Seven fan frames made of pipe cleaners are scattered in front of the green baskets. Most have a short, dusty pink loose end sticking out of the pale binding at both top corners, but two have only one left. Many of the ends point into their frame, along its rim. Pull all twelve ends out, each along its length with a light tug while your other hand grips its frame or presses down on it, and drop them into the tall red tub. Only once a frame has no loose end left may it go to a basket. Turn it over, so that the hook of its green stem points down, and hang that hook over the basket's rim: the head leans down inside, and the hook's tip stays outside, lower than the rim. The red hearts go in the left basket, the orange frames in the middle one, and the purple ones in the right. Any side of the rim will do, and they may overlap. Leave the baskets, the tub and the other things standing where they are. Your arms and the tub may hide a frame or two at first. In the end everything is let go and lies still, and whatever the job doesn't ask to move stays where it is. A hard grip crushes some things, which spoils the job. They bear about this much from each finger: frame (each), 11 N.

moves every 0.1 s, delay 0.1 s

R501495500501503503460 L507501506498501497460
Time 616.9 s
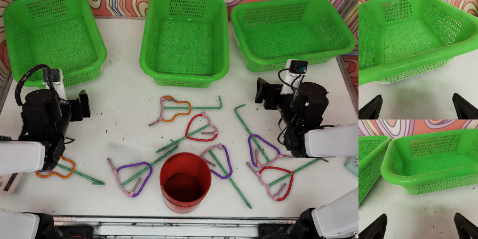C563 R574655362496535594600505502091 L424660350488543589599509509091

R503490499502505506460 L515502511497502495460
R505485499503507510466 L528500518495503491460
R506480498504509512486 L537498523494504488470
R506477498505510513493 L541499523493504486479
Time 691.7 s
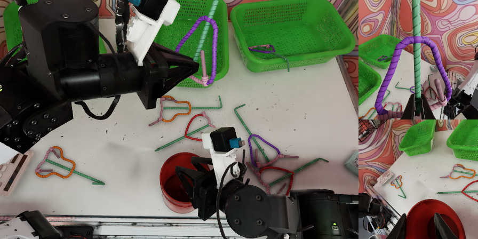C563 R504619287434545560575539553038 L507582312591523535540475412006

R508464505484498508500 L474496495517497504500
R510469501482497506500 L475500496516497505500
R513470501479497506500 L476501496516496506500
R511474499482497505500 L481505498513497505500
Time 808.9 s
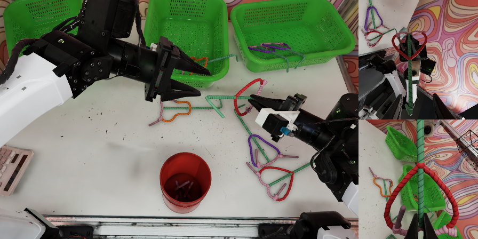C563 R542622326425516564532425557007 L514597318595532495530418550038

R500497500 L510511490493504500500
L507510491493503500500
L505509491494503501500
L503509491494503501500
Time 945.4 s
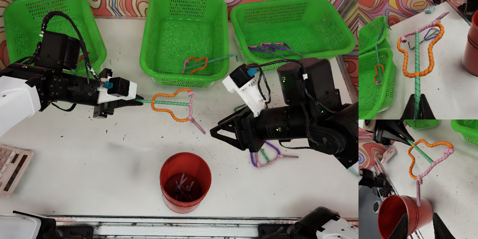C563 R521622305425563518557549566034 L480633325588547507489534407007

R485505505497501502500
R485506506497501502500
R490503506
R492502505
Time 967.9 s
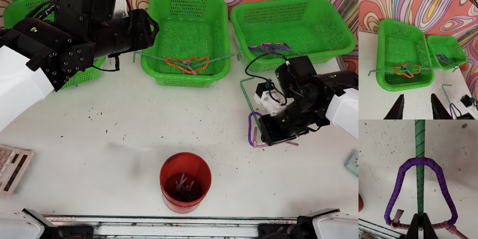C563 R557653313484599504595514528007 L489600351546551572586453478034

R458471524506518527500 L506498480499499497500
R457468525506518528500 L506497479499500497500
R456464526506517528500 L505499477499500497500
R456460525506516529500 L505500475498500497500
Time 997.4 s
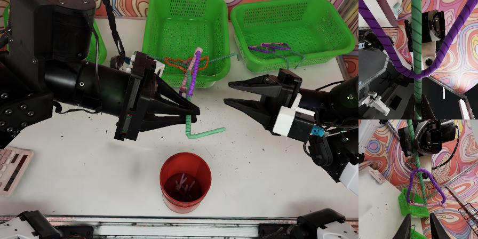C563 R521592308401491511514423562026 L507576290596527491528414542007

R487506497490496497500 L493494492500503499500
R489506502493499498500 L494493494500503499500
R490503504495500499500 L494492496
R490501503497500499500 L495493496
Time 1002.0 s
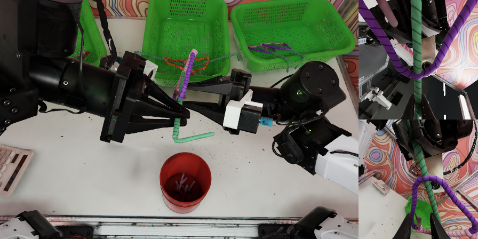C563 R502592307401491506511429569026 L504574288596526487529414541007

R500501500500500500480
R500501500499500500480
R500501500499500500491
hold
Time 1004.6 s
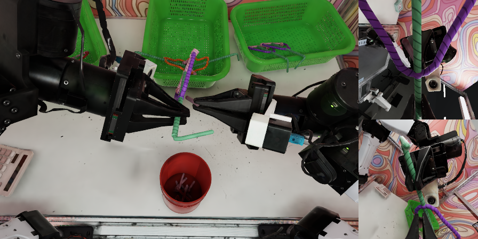C563 R506583298401490507512429569005 L504574289596527489529414542007

L500499498
L500499498
hold
hold
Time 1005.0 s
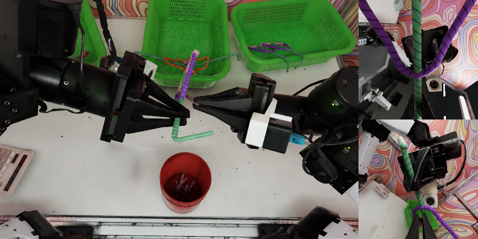C563 R506583298401491507512428568005 L504574288596527488529414542007

hold
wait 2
R506499498 L500501502500499501500
R513499496 L500502504
R516509490495501497500 L501505511499496503500
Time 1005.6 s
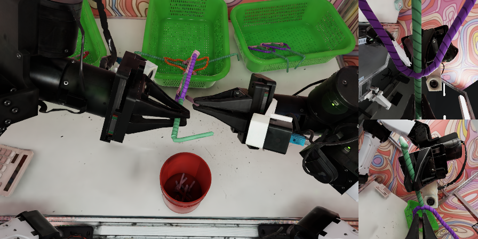C563 R507583297401491506511428568005 L504574288596527488529414542007

R517520485489502495500 L501507519498493505500
R505538484481502491500 L501507524498491506500
R493552489475503487500 L500504526499489507500
R489547498478504488500 L499499520500491505500
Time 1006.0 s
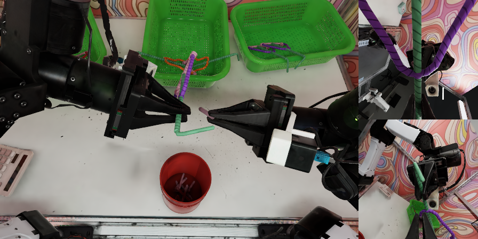C563 R511584291400492506510430571005 L505577292595530490531417545007

R490547500478506487500 L498500520501490505500
R491548498477507486500 L497504523500489506500
R491552492475506484500 L497511526498488507500
R493553490474506482500 L497515528497488508500
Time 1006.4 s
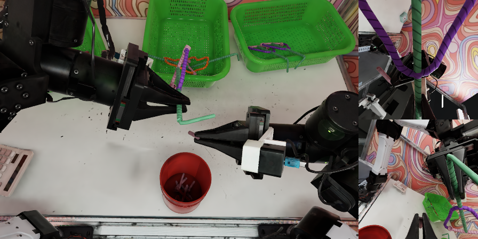C563 R507594287400505507503444583005 L505578296594534496532418548007

R498549492475508482500 L497520525496490509500
R500545494477509483500 L498523521495492509500
R502537497481509486500 L498521517496493508500
R503532500486508489500 L497519514496494507500
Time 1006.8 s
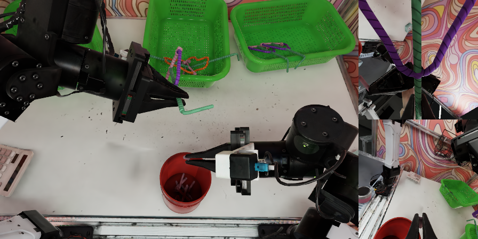C563 R505606283403522507498462593005 L505584302591541501534423554007

R504527501490507492500 L497517513497494506500
R504524501492505494500 L497519512496495506500
R503523500493504495500 L497519512496495506500
R502521500494503496500 L497518511496495506500
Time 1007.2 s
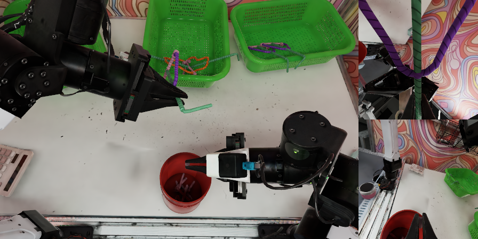C563 R505611283405530509500470596005 L504587304590544502535425556007

R502520499494503496500 L497517511497495506500
R502519499494503496500 L497517510497496506500
R502519498495503496500 L497517510496496506500
R502516499496502497500 L497514509497496505500
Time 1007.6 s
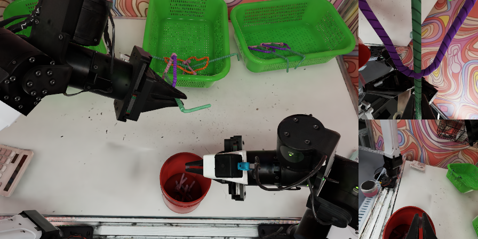C563 R505614282406533510501474596005 L504590305589546502536427558007

R502514500496502498500 L498511507498496504500
R502510501497502499500 L498509506499497504500
R502510501497502499500 L498508506499497503500
R502509501498502499500 L498506506499497503500
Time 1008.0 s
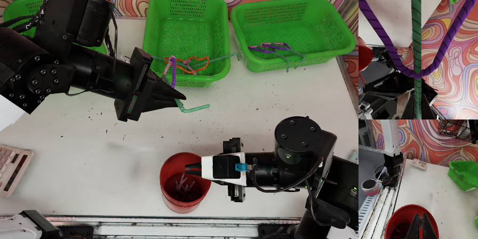C563 R505616282406534509501475597005 L504592306588548503537429560007

R502509501498502499500 L498506505499498503500
R501507501 L499505504499498502500
R500503501 L499502502
hold
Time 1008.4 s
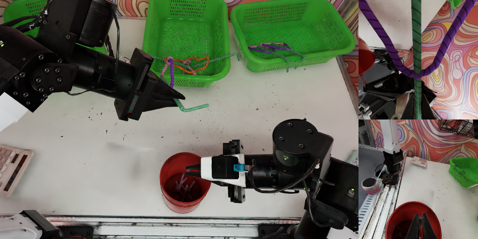C563 R506618282407536510502477597005 L504594307586550504538431561007

R500497500
R499497500 L500498500
R499498500 L500498500
hold
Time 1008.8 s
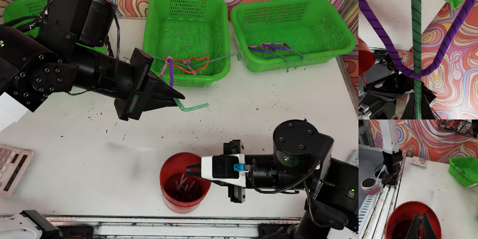C563 R506618282407535511503477597005 L504594307586551504538431561007

hold
L500498499
hold
L500498499
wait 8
R500500500500500500533
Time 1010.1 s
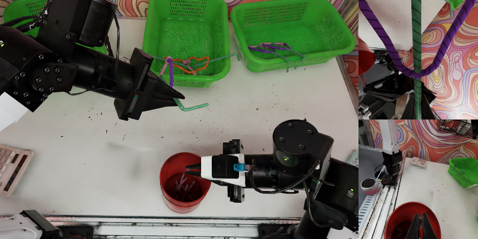C563 R506618282407535511503477597005 L504594308586551504538431562007

R501500500500500500533
R500500500500500500519
hold
hold
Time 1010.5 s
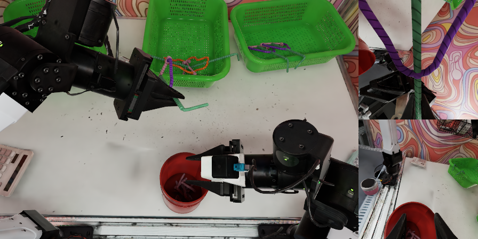C563 R506618282407535511503477597037 L503593307586550505537430561007

hold
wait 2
R500494502501501499500 L499506506499499502500
R500489504503502498500 L498513511498497505500
R501483512508506494500 L497521517496495507500
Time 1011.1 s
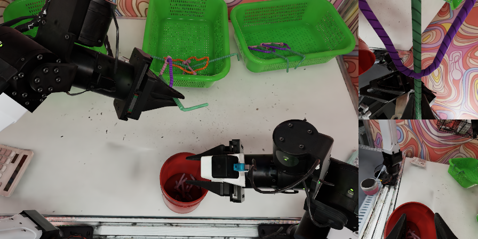C563 R506618282407535511503477597038 L503593308586550505537430562007

R502477520513509491500 L496529522495494510500
R503477526516511488500 L495533524495494512500
R505483529517512485500 L493533522495494512500
R507489529517513483500 L492530518495494512500
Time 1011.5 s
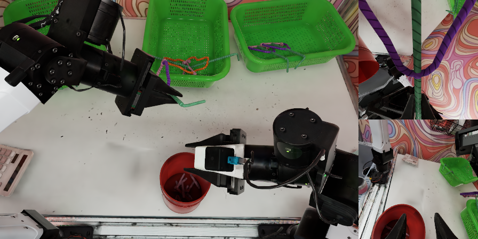C563 R505612287411540521508467594038 L503600313582556506539436567007

R508491529517513482500 L491528515495494511500
R510488530518513481500 L491526513495494511500
R511485531518513481500 L490524513495494511500
R511483531517513482500 L489520512496493510500
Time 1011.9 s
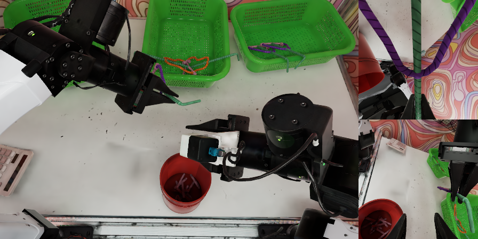C563 R506608295421549537511451587038 L501607316577563507540442571007

R511484529516512483500 L489516511497493509500
R510487523513510486500 L491511509498494508500
R506493519510507489500 L492511508497495507500
R502498516507505492500 L493511508497495507500
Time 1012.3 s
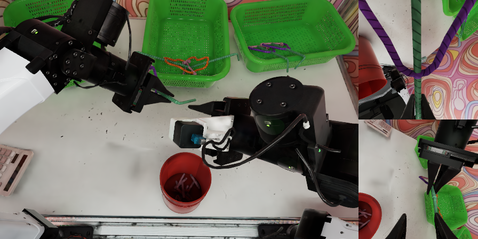C563 R507604303433554551511438578038 L499610319573567510540445574007

R499499514505504494500 L493512508497496507500
R498497512504503496500 L494513507497496506500
R497493511504502498500 L494512507497496506500
R497491511504502500500 L495512507497497506500
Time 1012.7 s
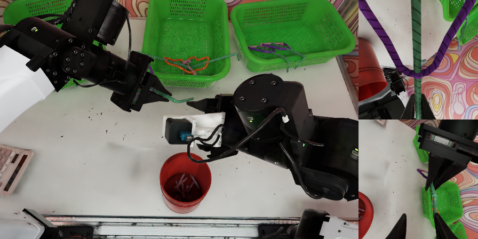C563 R506607306439557555508436576038 L498611320571569511540447575007

R496490512504502500500 L495512506497497506500
R496489511504502501500 L495512506497497506500
R497488509504502501500 L495510505497497505500
R498486507504502502500 L496509505498497504500
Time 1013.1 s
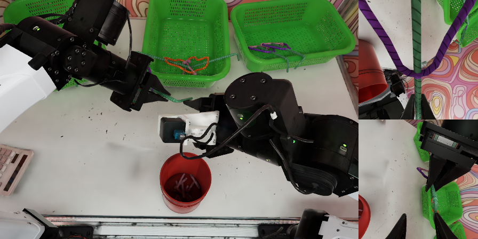C563 R505609308440558555507435576038 L497612320570571512540448576007

R499485507504501502500 L496509505498498504500
R499485506504501502500 L497508504498498504500
R499486506503501502500 L497508504498498504500
R499487505503501502500 L498507503498499503500
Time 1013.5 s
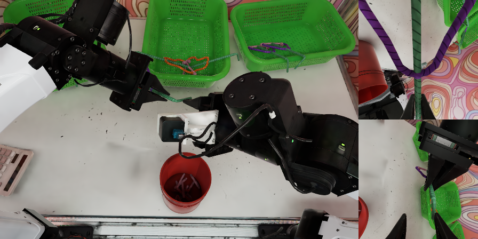C563 R505608308440558556507434575038 L497612321569572512540449576007

R500489505503501502500 L498504502
R501494503 L499502501
R501497502
hold
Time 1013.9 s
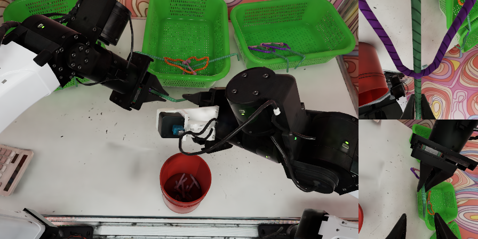C563 R504606309440555558508433573038 L496614322567573512540451578007

hold
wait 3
R495501505500501501500
R490503510
R486505513501502501500
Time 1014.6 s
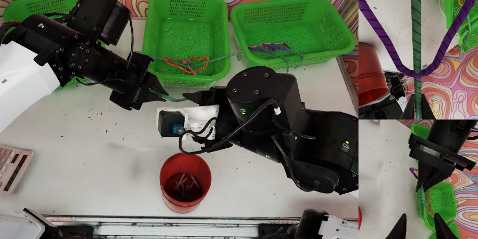C563 R504605310440555558509432573038 L496614322567573512540451578007

R486508513
R490505508
R492504507
R493505507
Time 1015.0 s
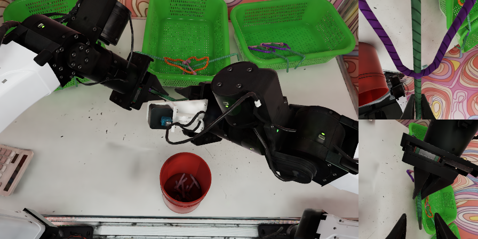C563 R501607314441554559510432572038 L496614322567573512540451578007

R493507506
R492508506
R492508505
R494508504
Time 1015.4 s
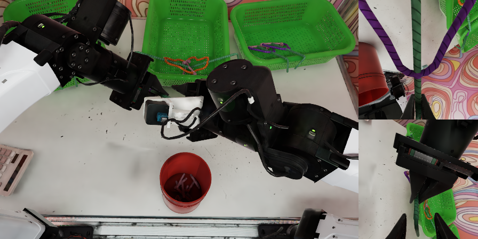C563 R499608316441553560511431572038 L496614322567573512540451578007

R494507503
R494507502
R494507501
R496507500
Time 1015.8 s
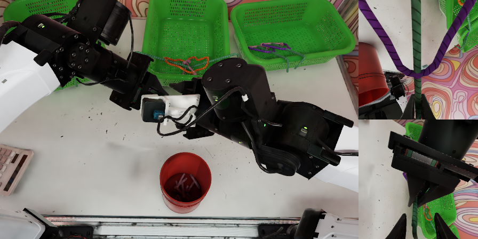C563 R498608317441553561512431571038 L496614322567573512540451578007

R497506499
R498505499
R498506499
R498506499
R498506499
R499505499
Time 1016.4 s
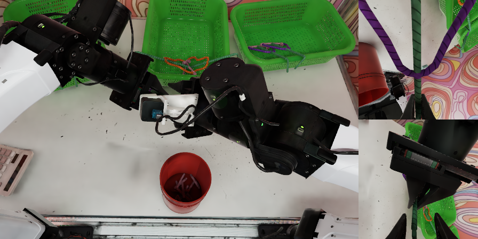C563 R497609318441553561512431571038 L496614322567573512540451578007

R499504499
R500503499
R500503499
R500503499
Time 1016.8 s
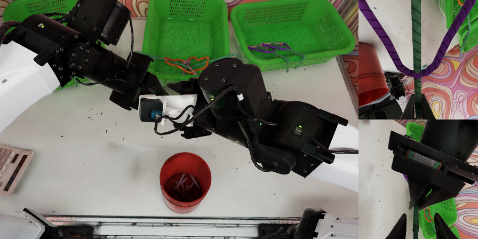C563 R497609318441553560511431572038 L496614322567573512540451578007

R500503499
R500503499
R500503499
R500503499
R500502500
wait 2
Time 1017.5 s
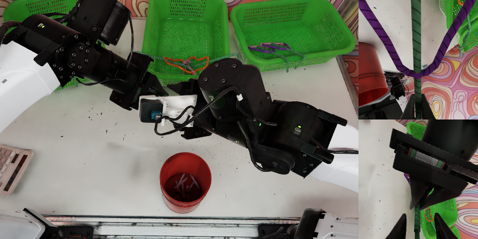C563 R497610318441554560511431572038 L496614322567573511540451578007

hold
hold
R500500500500500501470
R501500500500500501470
R500500500500500501485
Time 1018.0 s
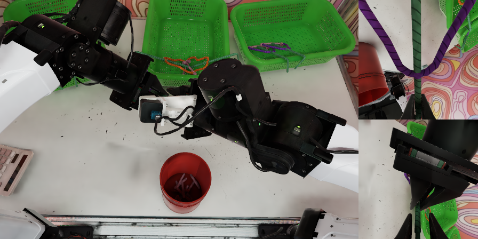C563 R497610317441554560510432572015 L496614322567573512540451578007

R501497500
R501497501
R501497501
R501497501
R501497501
R501497500
R500497500
R500497500
R500497500
R500497500
R500497500
R500497500
R500498500
R500498500
R500498500
R500498500
R500498500
R500498500
R500498500
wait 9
L499500499500499501518
L499500499500499501518
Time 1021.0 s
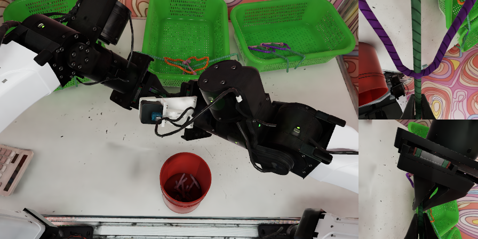C563 R497610317440554559511432572007 L497614322567573511540451577010

L499500500500499500511
R500507500499500497500 L499500502
R500509500498500496500 L499499502
R500509500498500496500
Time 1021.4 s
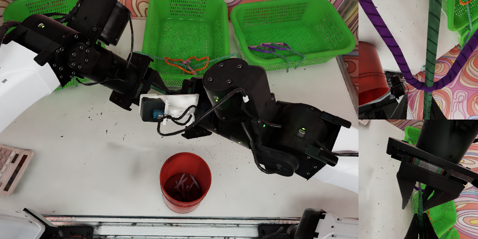C563 R497608317439551560513431571007 L496614322567573511540452578024

R500509500498500496500
R500508500499500497500
R500505500 L497496501
L494493500
L489487498
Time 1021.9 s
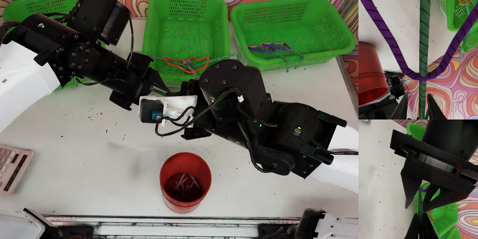C563 R497610317440553560511432572007 L496614322567573511540452578024

L484481497
L482476497
L482474496
R506500514499503501500 L484479495500501500500
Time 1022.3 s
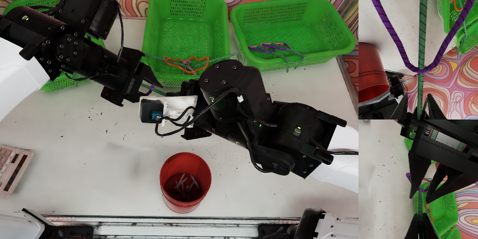C563 R497610317440553560511432572007 L492611323566574513538452579024

R512501528497507502500 L485484494498500500500
R516501538496509504500 L487487494
R518496538496509506500 L488491496497498500500
R518491534495507509500 L491493498497497500500
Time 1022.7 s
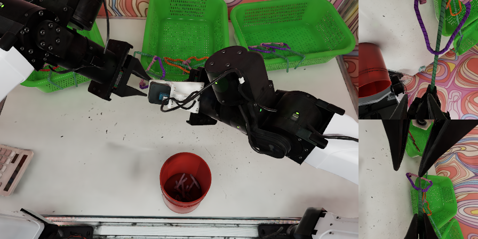C563 R503612327447555564518433572007 L487607323565575514537453580024

R518485533496507511500 L492495499497497500500
R510486522497504510500 L494494500497497500500
R511485519497503511500 L494495501497497500500
R515484520497502512500 L495497501497497500500
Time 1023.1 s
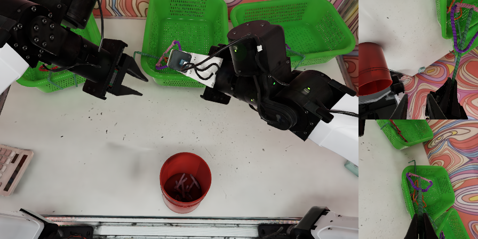C563 R511610338451555568530437572007 L485606323564576514535455582024

R520480525497503513500 L495500501496496501500
R515482520498503511500 L496501501497497501500
R513486519498502510500 L497501499497498501500
R515490520497502510500 L498501498496499500500
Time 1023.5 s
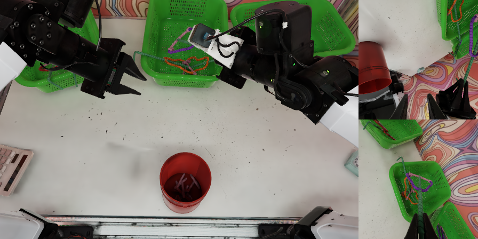C563 R519606346452552571540442571007 L485606323563576515533456584024

R521492526496503511500 L498501496496499500500
R517491521497502510500 L498501497496499500500
R515493519497501509500 L499501496496500500500
R516495520497502509500 L500501494496501500500
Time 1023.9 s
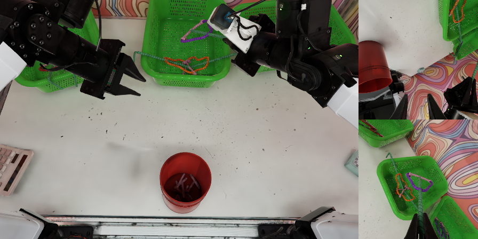C563 R528606354454552572549447570007 L484607323563577514533458584024

R520498525496503510500 L501500493496502499500
R516499520497502509500 L501500493497502499500
R516500519497502508500 L502499493497503499500
R518499520498502509500 L503499493498503498500
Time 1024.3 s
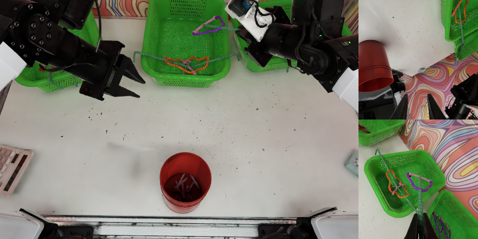C563 R537608361456553572556454569007 L484607322562577513533459585024

R523499524498503509500 L504498493498504498500
R518499519498502508500 L504498494498504498500
R518500518499503507500 L504498494499504498500
R520499518499503507500 L504497495500504498500
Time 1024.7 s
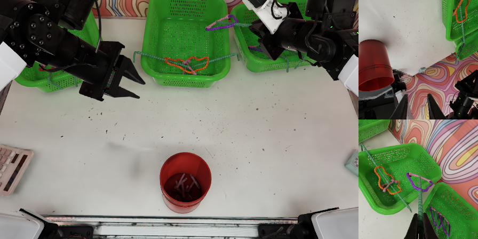C563 R546611368458554573563459566007 L484607321563577512534460585024

R526499521499505508500 L505497495500504498500
R521498518500504507500 L505497495500504498500
R522499516500504506500 L505496495501505497500
R524499516501505506500 L506496496501505497500
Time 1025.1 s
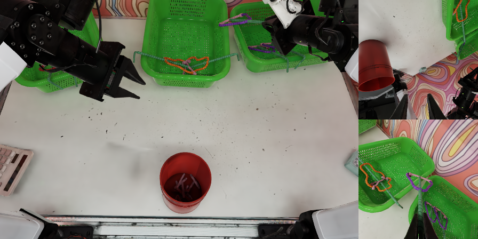C563 R556613373462555575569464562007 L484607321563577512535459585024

R530499518501506506500 L506495497502505497500
R524499515501505505500 L506496497502504497500
R525499514501505505500 L506495498502505497500
R527498514501506504500 L506495498502505497500
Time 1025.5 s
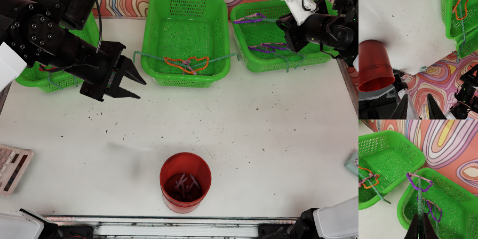C563 R566615377468555577576466556007 L485607321563577512536458583024

R532499515501507504500 L506495497503505497500
R525498513501506504500 L506495498502504497500
R528499511501506503500 L506494498502504497500
R530500511502507503500 L506494497502504497500
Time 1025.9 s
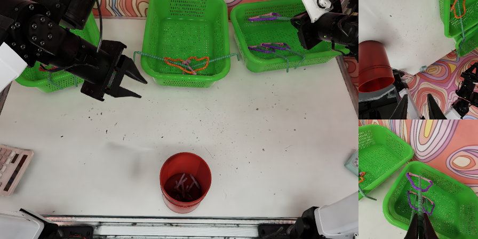C563 R577617381474556579581468550007 L485606322564576512537456582024

R536501512502509503500 L506494498503504497500
R528500510502507503500 L506494498503504497500
R530502509502508502500 L506494498503504497500
R532502509502508501500 L505494497502504497500
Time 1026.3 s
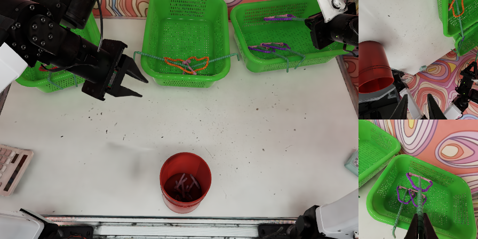C563 R588619383480556580585470542007 L486606322564576513537455581024

R539504510502510501500 L505493497502504497500
R531503509502508501500 L504494496502504497500
R532508507502508501500 L504493496502504497500
R532511506502508501500 L504493497502504497500
